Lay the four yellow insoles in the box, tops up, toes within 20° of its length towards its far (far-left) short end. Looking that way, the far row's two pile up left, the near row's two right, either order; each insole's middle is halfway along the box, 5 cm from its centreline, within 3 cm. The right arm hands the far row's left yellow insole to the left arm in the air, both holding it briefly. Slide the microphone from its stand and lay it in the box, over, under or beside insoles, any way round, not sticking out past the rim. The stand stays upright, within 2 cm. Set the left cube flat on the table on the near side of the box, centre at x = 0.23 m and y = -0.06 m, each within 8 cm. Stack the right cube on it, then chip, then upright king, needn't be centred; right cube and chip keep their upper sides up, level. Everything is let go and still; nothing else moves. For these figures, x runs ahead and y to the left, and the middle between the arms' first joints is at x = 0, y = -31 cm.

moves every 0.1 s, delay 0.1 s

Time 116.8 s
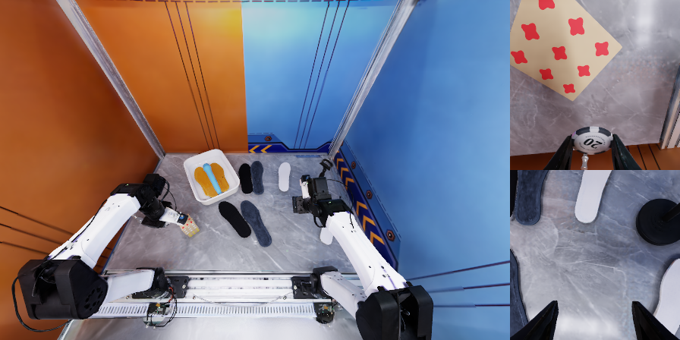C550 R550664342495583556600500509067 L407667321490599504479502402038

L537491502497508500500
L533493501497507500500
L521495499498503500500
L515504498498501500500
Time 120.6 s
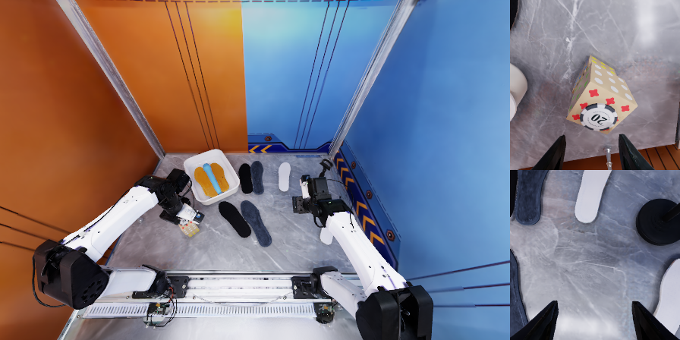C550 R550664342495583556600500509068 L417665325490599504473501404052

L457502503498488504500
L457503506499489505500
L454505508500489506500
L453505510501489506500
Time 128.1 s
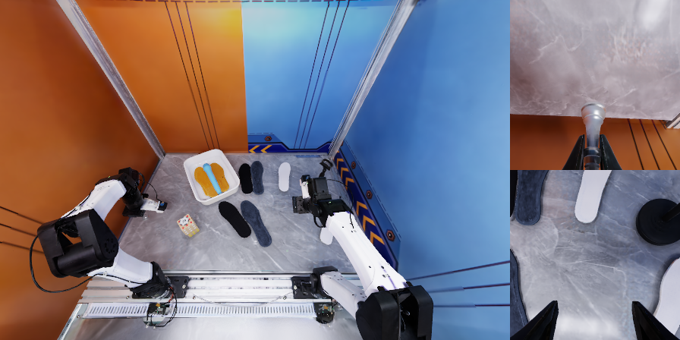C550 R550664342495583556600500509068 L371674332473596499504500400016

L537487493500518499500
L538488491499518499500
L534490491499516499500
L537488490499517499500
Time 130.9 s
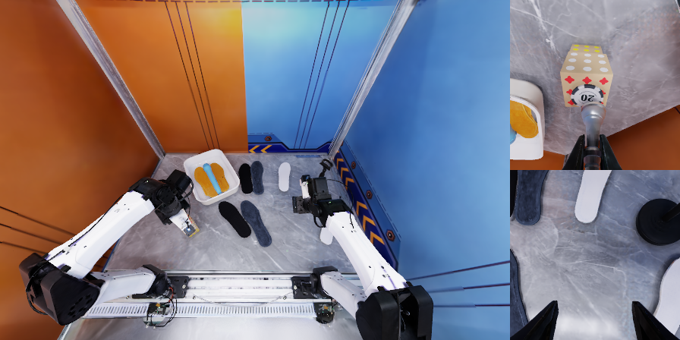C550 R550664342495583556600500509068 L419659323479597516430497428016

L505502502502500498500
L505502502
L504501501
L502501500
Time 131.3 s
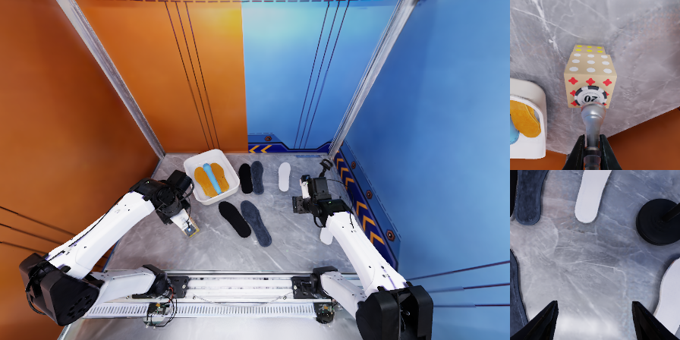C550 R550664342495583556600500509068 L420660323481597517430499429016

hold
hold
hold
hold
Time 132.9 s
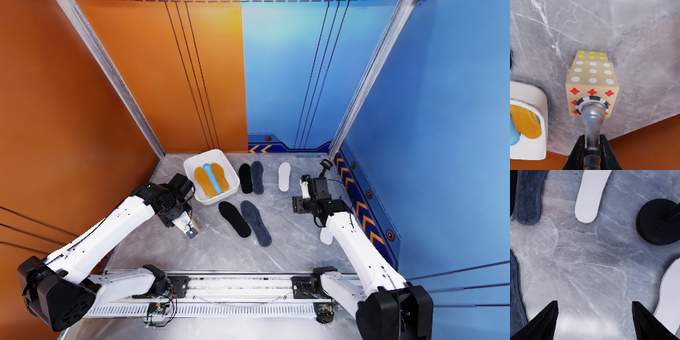C550 R550664342495583556600500509068 L421662322482597519430501428016

hold
L500500501500500500534
L500500501500500500534
L500500501500500500520
hold
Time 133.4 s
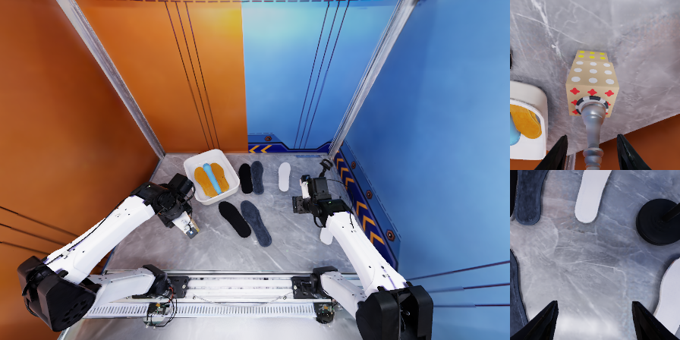C550 R550664342495583556600500509068 L421662322482597519430501428049

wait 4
L500490500501499500500
L500480500502498500500
L500470500503497500500
L499464499503496500500
L494466502502495501500
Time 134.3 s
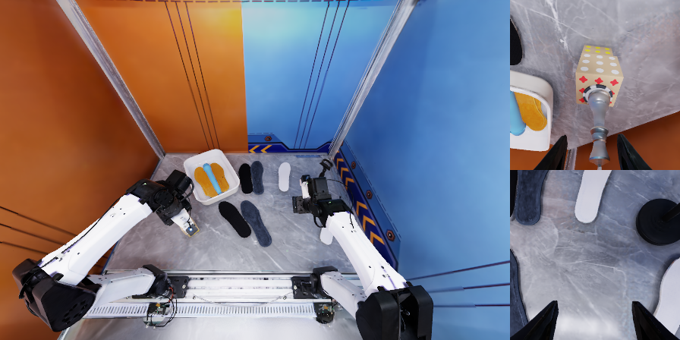C550 R550664342495583556600500509068 L422654324484596523432506427049

L490468507502495501500
L487479510500496502500
L486488511500496502500
L487495509499498503500
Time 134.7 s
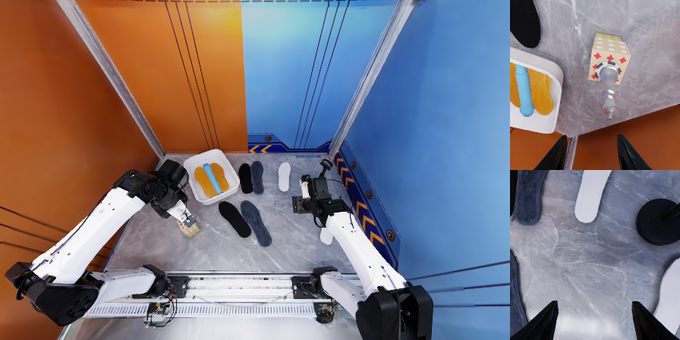C550 R550664342495583556600500509068 L421646327484595526436510424049

L489496508
L491495508
L491494508500500502500
L492494509
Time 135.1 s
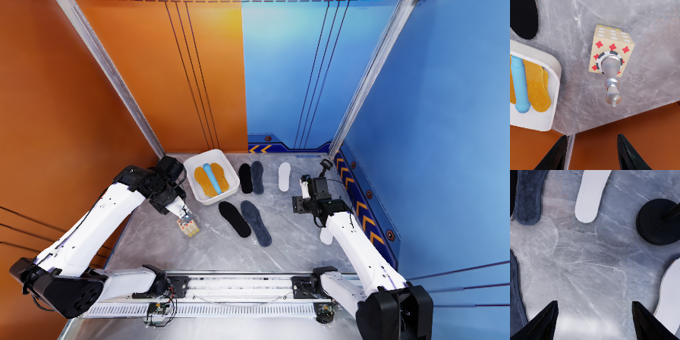C550 R550664342495583556600500509068 L419646330483595525436509423049

L492495509
L493495507
L494496504
L495497502
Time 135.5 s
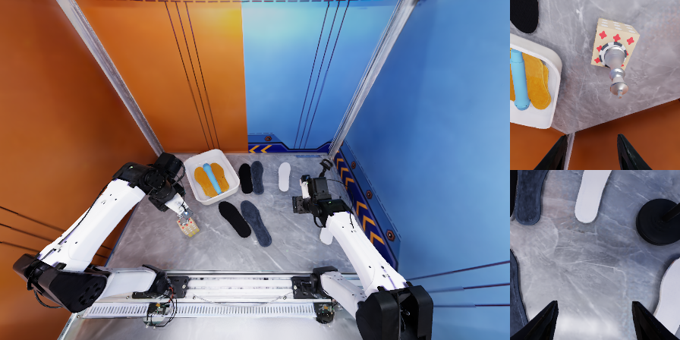C550 R550664342495583556600500509068 L418645332483595525437509423049

L496497501
L496497501
L496497501
L496498501
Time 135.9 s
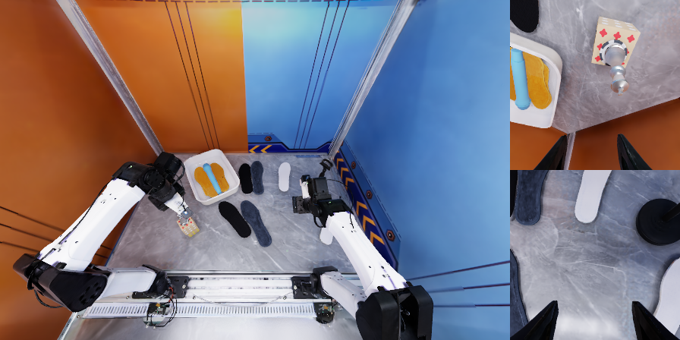C550 R550664342495583556600500509068 L417644332483595525436509423049

L497499500
L498500499
hold
hold
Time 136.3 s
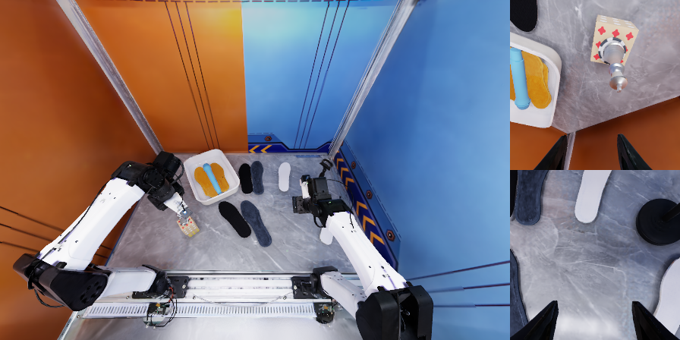C550 R550664342495583556600500509068 L417644332482595525436508424049

hold
hold
hold
hold
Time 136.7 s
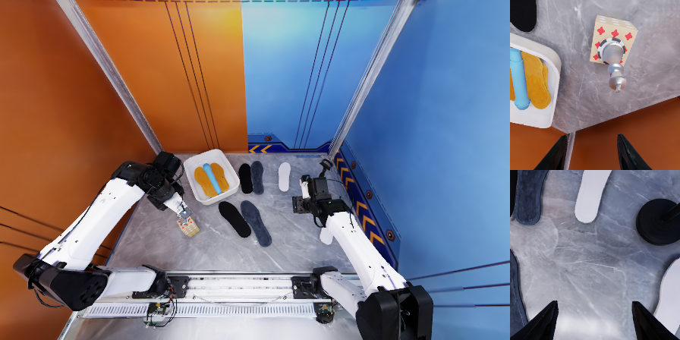C550 R550664342495583556600500509068 L417644332482595525436508424049

hold
hold
hold
hold
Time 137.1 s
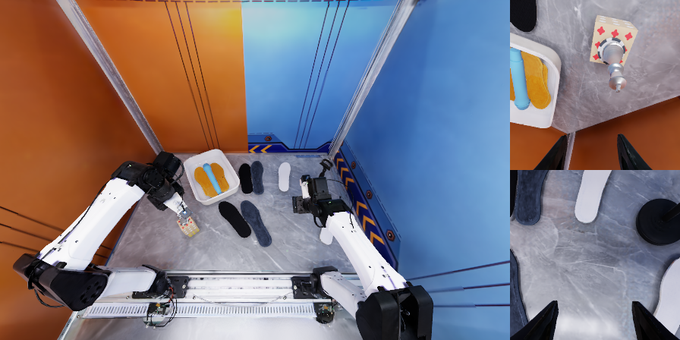C550 R550664342495583556600500509068 L417644332482595525436508424049

hold
hold
hold
hold
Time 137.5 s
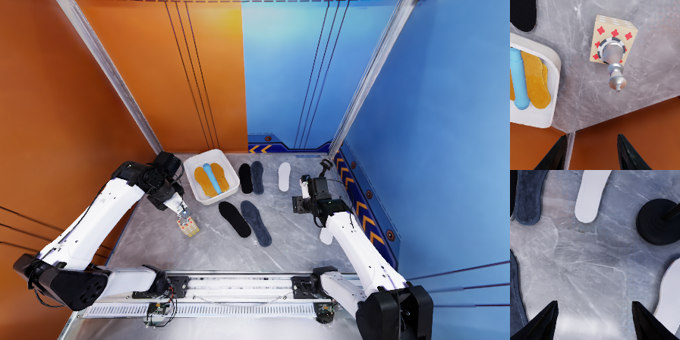C550 R550664342495583556600500509068 L417644332482595525436508424049

done
